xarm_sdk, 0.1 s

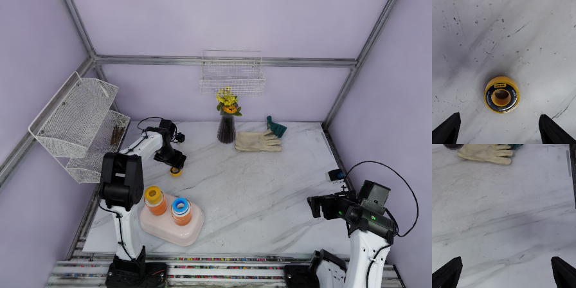R 207 -333 191, 69 12 -71, 17 -99 0, 95. L 430 231 73, 18 -9 -98, -42 -91 0, 82. Camera -139 36 880, 65 0 -76, 1 -100 0
right.set_servo_cartesian([207.5, -333.4, 190.6, 179.7, -44.7, 10.1])
right.set_gripper_position(848)
left.set_servo_cartesian([429.8, 231.5, 72.5, 179.8, -11.6, -24.9])
left.set_gripper_position(730)

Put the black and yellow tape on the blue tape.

right.set_servo_cartesian([207.5, -333.3, 190.7, 179.8, -44.8, 10.1])
right.set_gripper_position(850)
left.set_servo_cartesian([429.7, 230.5, 42.7, 179.8, -11.4, -24.9])
left.set_gripper_position(728)
